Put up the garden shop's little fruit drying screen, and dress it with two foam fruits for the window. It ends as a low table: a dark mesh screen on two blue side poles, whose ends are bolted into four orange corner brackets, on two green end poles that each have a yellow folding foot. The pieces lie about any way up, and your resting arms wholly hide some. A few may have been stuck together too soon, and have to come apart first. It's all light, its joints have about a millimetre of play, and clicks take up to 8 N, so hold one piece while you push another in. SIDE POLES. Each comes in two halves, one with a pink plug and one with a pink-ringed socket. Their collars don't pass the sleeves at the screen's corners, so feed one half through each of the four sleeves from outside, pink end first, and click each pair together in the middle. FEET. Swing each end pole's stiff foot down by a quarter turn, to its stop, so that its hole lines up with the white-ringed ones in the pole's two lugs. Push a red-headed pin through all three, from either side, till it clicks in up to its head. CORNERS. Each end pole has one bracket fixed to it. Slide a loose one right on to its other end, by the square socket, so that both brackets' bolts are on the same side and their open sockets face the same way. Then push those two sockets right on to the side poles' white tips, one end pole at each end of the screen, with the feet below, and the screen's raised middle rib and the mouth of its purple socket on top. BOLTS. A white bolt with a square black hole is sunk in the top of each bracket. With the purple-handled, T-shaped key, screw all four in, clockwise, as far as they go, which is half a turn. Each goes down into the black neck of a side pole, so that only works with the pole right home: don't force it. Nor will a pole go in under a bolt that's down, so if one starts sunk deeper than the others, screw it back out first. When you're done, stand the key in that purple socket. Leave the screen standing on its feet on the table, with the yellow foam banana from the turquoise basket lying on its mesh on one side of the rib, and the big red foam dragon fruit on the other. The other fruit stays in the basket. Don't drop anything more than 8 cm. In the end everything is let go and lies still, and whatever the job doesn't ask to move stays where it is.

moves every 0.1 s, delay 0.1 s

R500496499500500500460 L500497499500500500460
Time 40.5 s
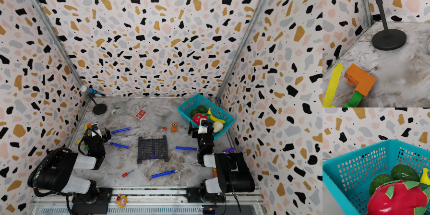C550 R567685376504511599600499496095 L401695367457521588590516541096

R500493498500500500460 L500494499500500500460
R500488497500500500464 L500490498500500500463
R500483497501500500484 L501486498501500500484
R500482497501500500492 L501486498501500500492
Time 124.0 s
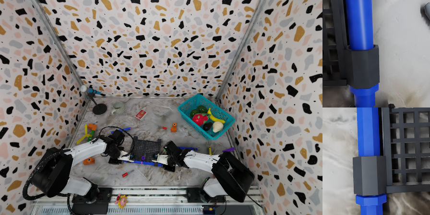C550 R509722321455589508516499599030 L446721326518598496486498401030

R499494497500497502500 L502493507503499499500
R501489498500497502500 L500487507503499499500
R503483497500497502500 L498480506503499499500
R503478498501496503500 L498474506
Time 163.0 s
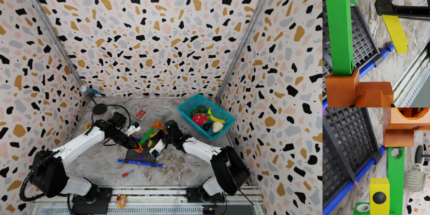C550 R490692348422558525450419532010 L473686334564577491565440453030

R501502499 L504500506
R501502499 L504500504
R501502499 L503500503
R501502499 L502500502
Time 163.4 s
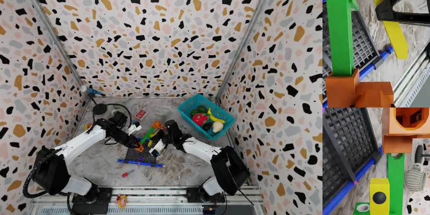C550 R490692349422558525450419532010 L474686335564576490565440453030

R501502499 L502500502
R501502499 L502500502
R500502499 L502500502
L502500502
L501500502
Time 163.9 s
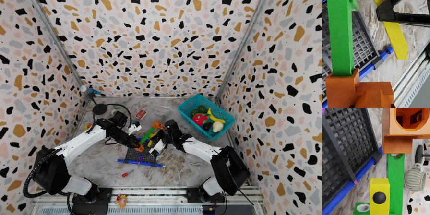C550 R490692348422558525450419532010 L474686335564576490565440454030

hold
hold
hold
L503500503502500502490
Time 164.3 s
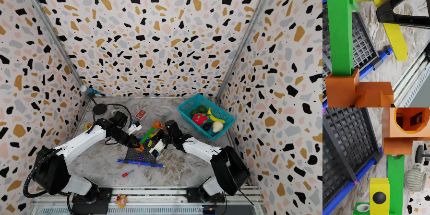C550 R490692348422558525450419532010 L474686335564576490566440455030

L505500504503500503490
R500500499 L506499506502500502490
R500500498500499500491 L505499506
R499500497 L505498507
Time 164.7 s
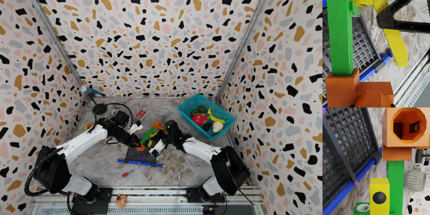C550 R490692348422558525450420532010 L476686337562578492567442454030

R498499495500498501491 L505498507502500499490
R497499494500497501491 L505497508
R496499492499496501491 L506497508
R495499491499495502491 L506496510
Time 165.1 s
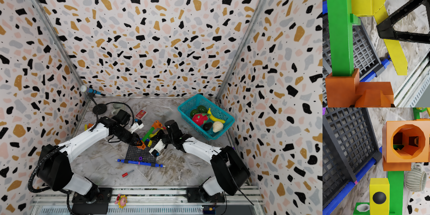C550 R490692348422558525450419532010 L477686339562578492567442454030

R495499490498495502491 L506496510503501499490
R494499488498494502491 L504496508503501498490
R493500486498493502491 L503496506503501498490
R493500487498493502491 L503496506504501498490
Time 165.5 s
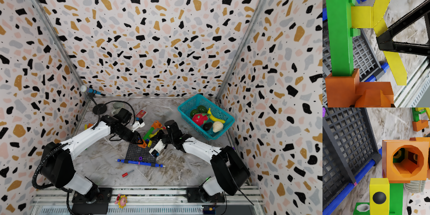C550 R490692348422558524450419532010 L478686341562578492567442454030

R494500487498494502491 L503496506504501498490
R495500489498495502491 L502497505503500498490
R497500492499496501491 L502497504
R498500494499497501491 L502498503502500499490
R499500497500499500491 L501499502
R501500499 L501500501501500499490
R501500500500500500491 L501500500
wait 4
L500500500501501500514
L500500500501501500509
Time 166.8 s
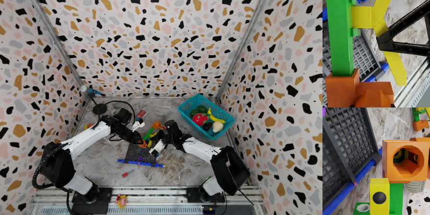C550 R490692348422558524450419532010 L478686341562578493567442453036

L500500500500501500506
L498501497
L497502496
L497502496
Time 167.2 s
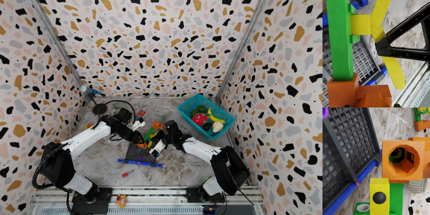C550 R490693348422558524450420532010 L479686342563578494566443452039

L497502496
L493496497
L489491498
R499498501 L486483500
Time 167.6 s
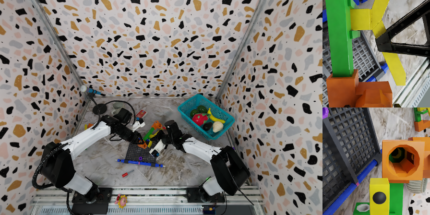C550 R490693348422558524450420532010 L478686340561579491567443452039

R499498501 L484478503
R499498501 L482472506502496503500
R499498501 L481468507503494506500
R487486498501495508491 L481462513507486513500
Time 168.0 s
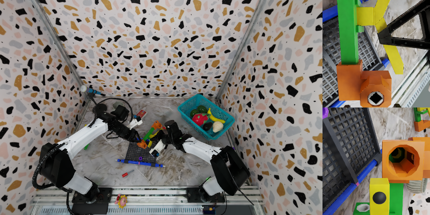C550 R490693348422558524450420532010 L474679342560579493568444453039

R475474496501491515491 L479459520511478519500
R464457489502483524491 L477457523514470522500
R456444482502476530491 L476457523515465521500
R458440478503474530491 L478472522513467517500
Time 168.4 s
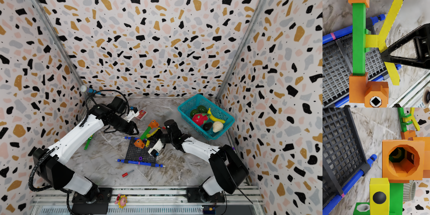C550 R484687346412546515459413527010 L471665348546587515584462461039

R464439477503474528491 L481487523512471513500
R477453483503482520491 L484498518507479509500
R486468489502488513491 L488499514505485506500
R492480495501494507491 L492498511505490503500
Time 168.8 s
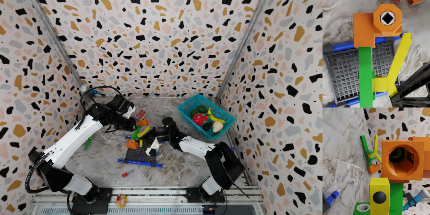C550 R476675341403525498475405519010 L468662352533590528593473475039

R494487498500496504491 L495497509504493502500
R495490499499498503491 L496497508504494501500
R495491500499498502491 L497497507503495501500
R496492500 L498497506503496500500
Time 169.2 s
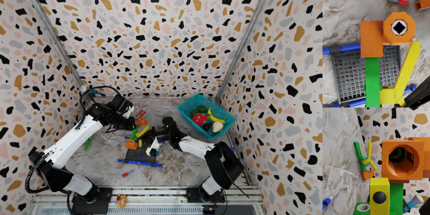C550 R475673340403523496477404518010 L467662353530590531595475479039

R498494501 L499497504503498500500
R499498500 L500497503
L500498501
hold
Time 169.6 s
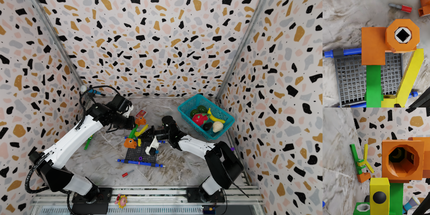C550 R474671340402521495478404518010 L467662354529590533595476480039

hold
hold
hold
hold
